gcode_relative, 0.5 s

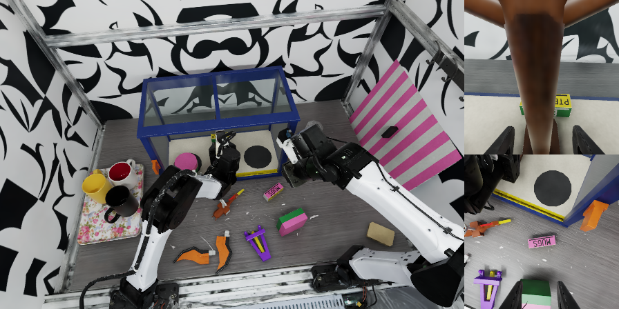R 266 -158 233, 45 21 -87, 42 -91 0, 34. L 502 34 78, 97 6 -25, 6 -100 -1, 52. Camera -93 30 889, 56 -4 -83, -10 -99 -3

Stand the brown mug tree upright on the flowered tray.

T1 G91 G1 X0.0 Y0.0 Z0.0 A0.0 B0.0 C0.0 S33.7
T2 G91 G1 X0.3 Y-0.2 Z0.0 A0.0 B0.0 C0.0 S52.7
